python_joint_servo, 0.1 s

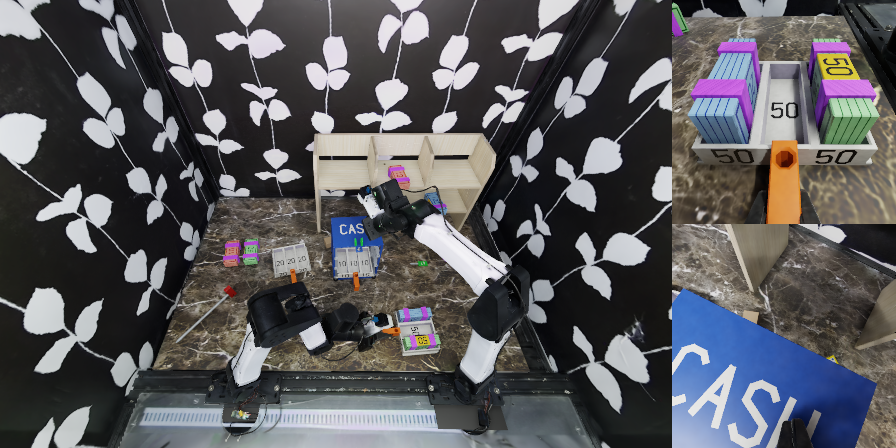R joints 33 105 101 -49 1 1, 409 -48 221, 52 31 -80, 52 -86 0, 2. L joints -63 116 32 61 20 11, 150 -105 20, 9 -92 -37, -100 -9 -3, 16. Camera -134 55 883, 64 0 -77, 1 -100 1
right.servo_j([0.585, 1.829, 1.765, -0.855, 0.018, 0.010])
right.gripper.move(0.002)
left.servo_j([-1.094, 2.032, 0.556, 1.071, 0.353, 0.201])
left.gripper.move(0.016)

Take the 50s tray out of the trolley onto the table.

right.servo_j([0.586, 1.842, 1.775, -0.879, 0.017, 0.015])
left.servo_j([-1.096, 2.038, 0.545, 1.063, 0.431, 0.211])
left.gripper.move(0.000)
